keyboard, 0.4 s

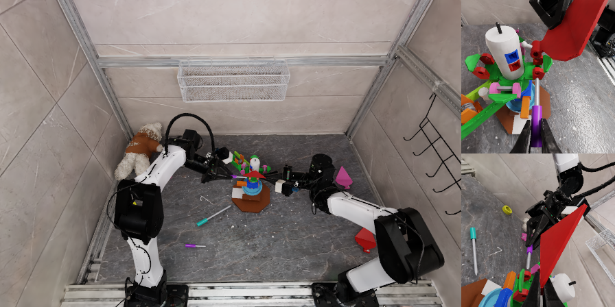R 112 653 442, -98 7 17, 5 -77 64, 3. L -8 697 477, 87 48 -9, -9 -1 -100, 10. Camera 897, 0 77 64, 100 0 0

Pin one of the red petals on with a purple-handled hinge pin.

R> w1 x3 L> x10
